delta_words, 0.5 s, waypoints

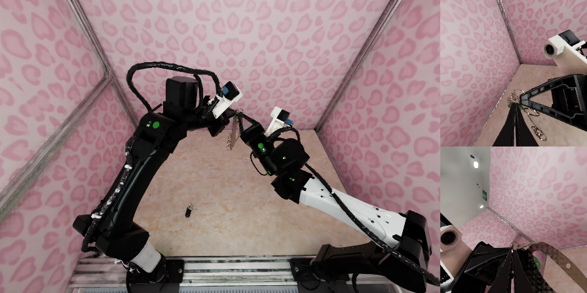R 63 344 407, -49 -33 81, 31 80 51, 2. L 34 338 416, 76 33 55, 46 33 -83, 2. Camera 800, -1 77 64, 100 1 0

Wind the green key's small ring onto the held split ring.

R right 2 down 2 away 2 tipnear 4 ccw 2 tipleft 6 close 2 L left 2 down 2 away 2 tipaway 3 cw 2 tipright 6 close 1
